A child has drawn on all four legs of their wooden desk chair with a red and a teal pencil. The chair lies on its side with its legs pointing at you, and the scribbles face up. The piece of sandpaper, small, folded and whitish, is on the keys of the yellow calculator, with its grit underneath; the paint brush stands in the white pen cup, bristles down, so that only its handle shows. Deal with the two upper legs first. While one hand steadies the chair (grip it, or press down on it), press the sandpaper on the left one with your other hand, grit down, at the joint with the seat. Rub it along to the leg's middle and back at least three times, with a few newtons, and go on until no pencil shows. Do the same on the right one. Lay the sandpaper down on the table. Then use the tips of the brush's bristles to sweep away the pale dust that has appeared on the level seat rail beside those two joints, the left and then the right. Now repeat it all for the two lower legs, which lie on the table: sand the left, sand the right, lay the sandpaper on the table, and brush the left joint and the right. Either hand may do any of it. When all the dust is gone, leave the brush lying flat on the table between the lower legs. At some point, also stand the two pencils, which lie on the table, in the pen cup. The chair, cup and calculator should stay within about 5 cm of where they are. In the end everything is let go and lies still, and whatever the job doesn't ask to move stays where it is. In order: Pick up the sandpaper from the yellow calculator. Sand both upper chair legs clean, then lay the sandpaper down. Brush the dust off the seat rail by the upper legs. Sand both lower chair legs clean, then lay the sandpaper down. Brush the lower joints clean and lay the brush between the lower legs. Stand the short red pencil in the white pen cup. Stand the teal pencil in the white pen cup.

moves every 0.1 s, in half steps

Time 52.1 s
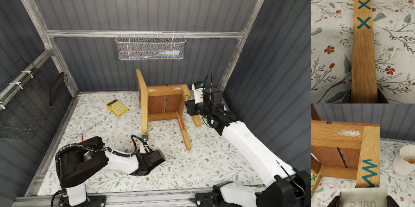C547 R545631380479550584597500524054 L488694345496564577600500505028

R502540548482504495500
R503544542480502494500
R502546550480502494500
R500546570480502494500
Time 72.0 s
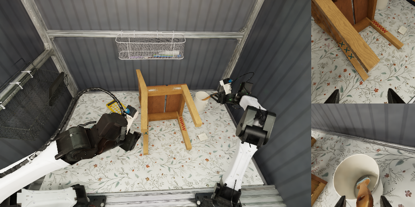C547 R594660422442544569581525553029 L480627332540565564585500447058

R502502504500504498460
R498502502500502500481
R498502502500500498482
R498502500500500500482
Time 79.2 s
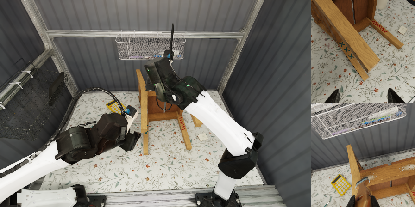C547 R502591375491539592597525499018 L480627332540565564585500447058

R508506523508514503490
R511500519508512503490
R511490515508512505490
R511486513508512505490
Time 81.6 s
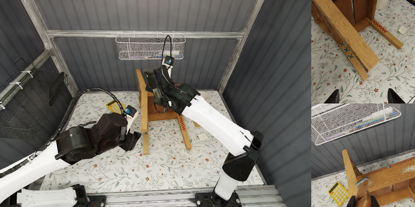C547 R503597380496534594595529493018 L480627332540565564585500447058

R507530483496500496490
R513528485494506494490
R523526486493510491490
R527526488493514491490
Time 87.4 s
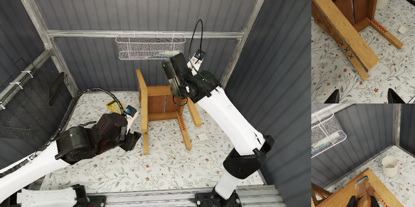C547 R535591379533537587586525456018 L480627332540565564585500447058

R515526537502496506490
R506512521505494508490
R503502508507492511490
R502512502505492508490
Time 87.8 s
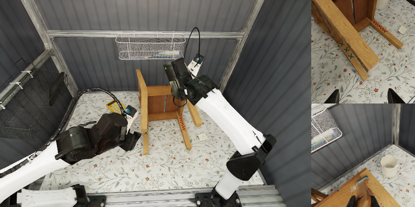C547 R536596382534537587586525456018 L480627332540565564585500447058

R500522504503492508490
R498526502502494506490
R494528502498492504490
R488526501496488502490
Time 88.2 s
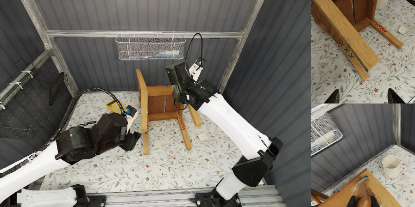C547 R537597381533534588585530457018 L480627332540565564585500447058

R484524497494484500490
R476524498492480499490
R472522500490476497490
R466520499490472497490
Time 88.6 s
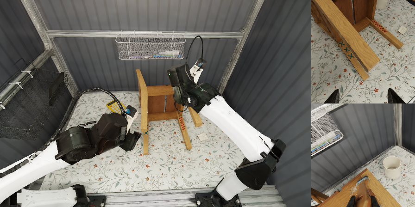C547 R537598381532532589586530459018 L480627332540565564585500447058

R460520499490468499490
R454520498490464499490
R448518498490460501490
R448518500490460503490
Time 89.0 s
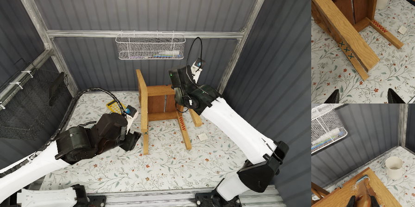C547 R535598381526533591589528464018 L480627332540565564585500447058

R448518498492462503490
R462516499492474503490
R476516498492486503490
R486516497492494503490
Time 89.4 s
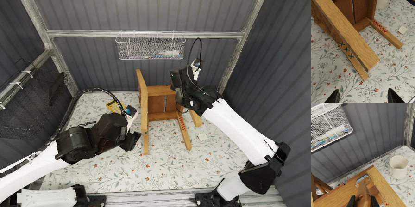C547 R534598381522533592591528468018 L480627332540565564585500447058

R492516497492498503490
R498516496492502503490
R504516496492506501490
R510518497492510499490
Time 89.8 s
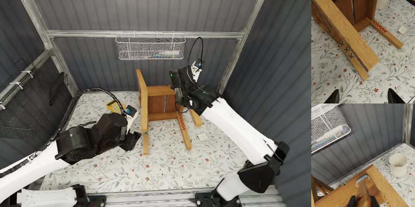C547 R534598380523534591589531466018 L480627332540565564585500447058

R516516497492514497490
R518516495492512495490
R520516496491512493490
R513516493491504491490
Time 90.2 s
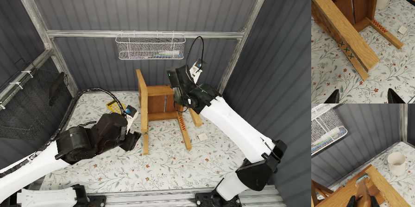C547 R535598380527534590586534462018 L480627332540565564585500447058

R505516492491496491490
R497516490493488489490
R489516489493482489490
R485516489493478491490
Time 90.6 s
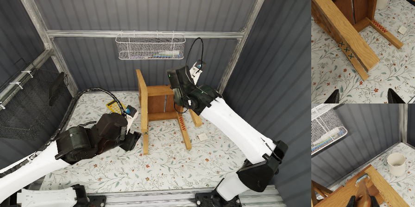C547 R535599380527533590587533462018 L480627332540565564585500447058

R479514488491474491490
R473514486491470493490
R469512485491468493490
R468512477490466495490
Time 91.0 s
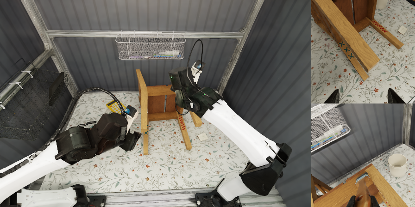C547 R534599379523533592590530467018 L480627332540565564585500447058

R468510471492466497490
R473498462492470499490
R480482454492474499490
R486466453494478500490
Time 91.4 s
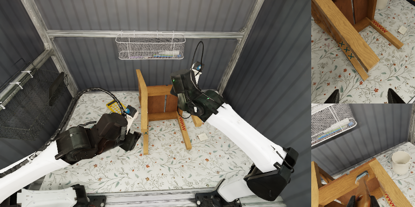C547 R532599374515535592593528475018 L480627332540565564585500447058

R496450454496484502490
R503454464498488502490
R506462474500492504490
R505478484500494504490
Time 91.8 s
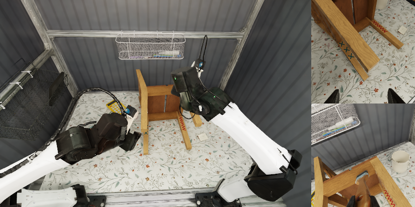C547 R531595371512537592594526477018 L480627332540565564585500447058

R503484488502494504490
R501480490504494506490
R501478492503494508490
R501478492503494508490
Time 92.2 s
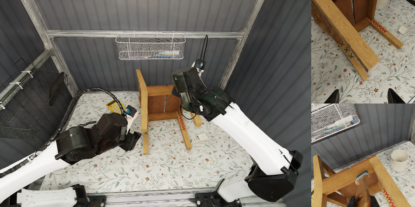C547 R531595370511538592594526478018 L480627332540565564585500447058

R500482494504496506490
R500488496
R500494500
hold
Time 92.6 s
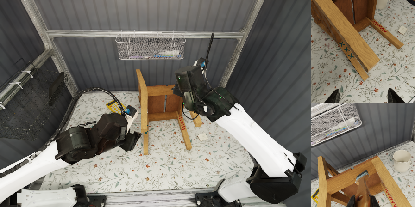C547 R532592369509537593594528480018 L480627332540565564585500447058

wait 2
R498502504
R498502502
hold
R498504502
R498504502
R498504502
R519488514502508498490
R540472523506516496490
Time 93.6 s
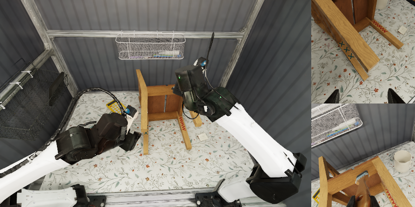C547 R531592369508537593594529480018 L480627332540565564585500447058

R565470537508522495490
R583476545511526493490
R585486547511526491490
R578496548509522493490
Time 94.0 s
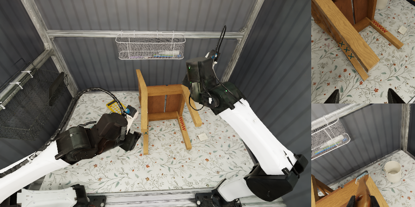C547 R544587376521531593591529469018 L480627332540565564585500447058

R576508550505518492490
R572514552502516494490
R564524555500510496490
R558532559496506498490
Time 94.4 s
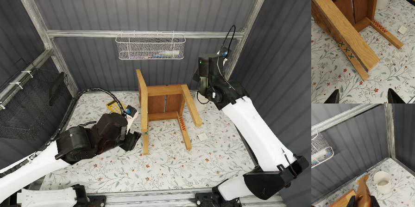C547 R558587384533528590587528460018 L480627332540565564585500447058

R553542560494504498490
R549550562490500501490
R545558562488498503490
R541558559488496503490
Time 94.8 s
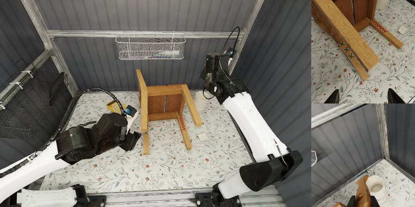C547 R569593392537532587585526454018 L480627332540565564585500447058

R537564559486494505490
R535568559485492507490
R534572557483490507490
R530576555481488509490
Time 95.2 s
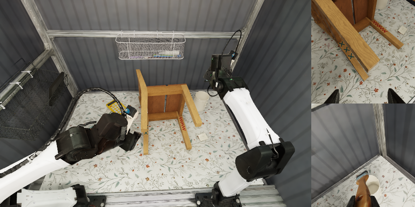C547 R577603400536540584585524452018 L480627332540565564585500447058

R526580552481488511490
R524578550481488511490
R515580543483488511490
R507582537485490509490
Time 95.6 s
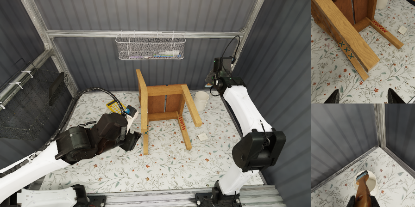C547 R582616407532550580585523452018 L480627332540565564585500447058

R502574528489492507490
R500584526490494505490
R500596526490496503490
R500582522492498503490
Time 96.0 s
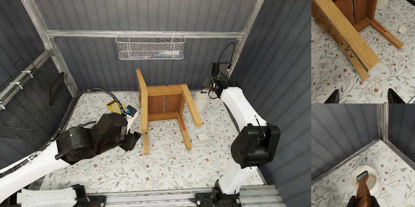C547 R581625410529555579586522453018 L480627332540565564585500447058

R500582520494498502490
R502580520
R503584518498498502490
R503588518
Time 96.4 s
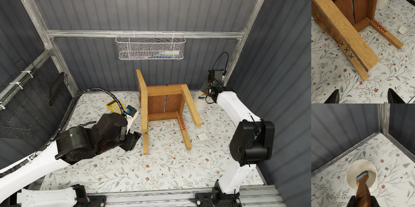C547 R581638412529558577586520453018 L480627332540565564585500447058

R503562516
R505552514
R505544512
R505548510
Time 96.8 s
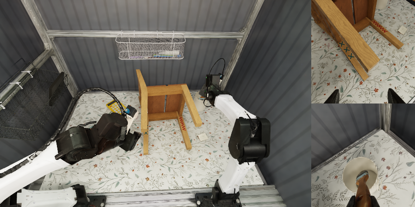C547 R581646414528558577586520453018 L480627332540565564585500447058

R503548508
R504544506
R504538506
R504538504
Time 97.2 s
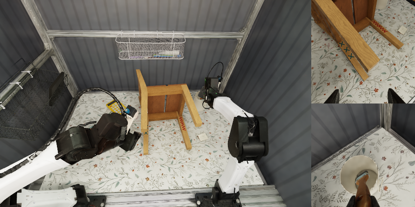C547 R581650415528557577586521453018 L480627332540565564585500447058

R504540504
R504542502
R504542502
R504536500
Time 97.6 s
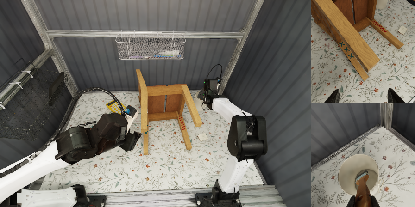C547 R581653415528557577586521453018 L480627332540565564585500447058

R504530500
R504526498
R504524498
R504524498494500502490
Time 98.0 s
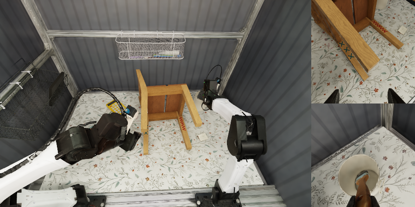C547 R581653416528556578586521453018 L480627332540565564585500447058

R504526496494500502490
R502524496494500502490
R502516496
R500506498
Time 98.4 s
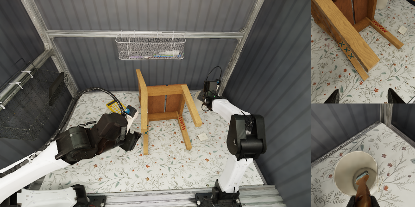C547 R582656415528558576586521453018 L480627332540565564585500447058

hold
hold
hold
R500500498500500500526
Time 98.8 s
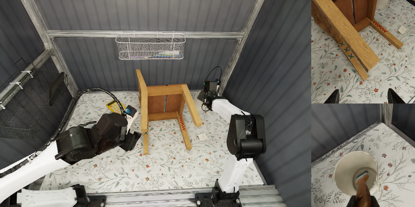C547 R582656415528558576586521453020 L480627332540565564585500447058

R500500498500500500526
R500500498500500500522
hold
hold
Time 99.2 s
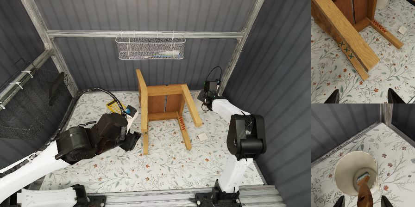C547 R582656415528558576586521453043 L480627332540565564585500447058

hold
hold
R492490471500494498500
R482480444500488496500
R484472451500488496500
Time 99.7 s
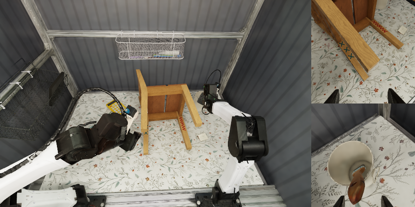C547 R581660410526561574587518454043 L480627332540565564585500447058

R482460446508482495506
R481472440509476493506
R478498418505470490500
R482490448507476493500
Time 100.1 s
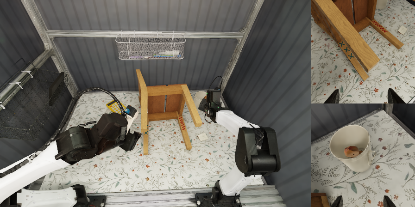C547 R579660398520561577591516463048 L480627332540565564585500447058

R485490459511472491509
R487498457513470491509
R489516439511466489505
R487520439511462489510
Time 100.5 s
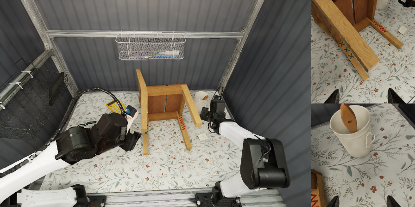C547 R578666387512561579596513475058 L480627332540565564585500447058

R486516447515460487510
R484516451517458487505
R484520451517456487508
R484522453519456487508
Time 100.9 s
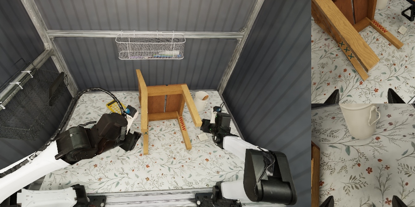C547 R579674377503560580599510489069 L480627332540565564585500447058

R483522457519456489505
R481524462519456489500
R482518472521458490500
R481512480521462490500
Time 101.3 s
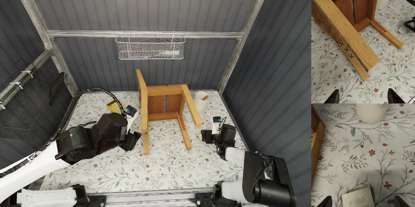C547 R579683367490557582600506507073 L480627332540565564585500447058

R481510486519466491500
R483506491515472493500
R484504497513474493500
R486504501512478495500
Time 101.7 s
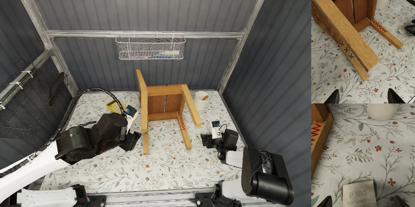C547 R578686364484554583598503517073 L480627332540565564585500447058

R486508501510480497500
R488510499508484497500
R488506499508484497500
R490506501508486497500
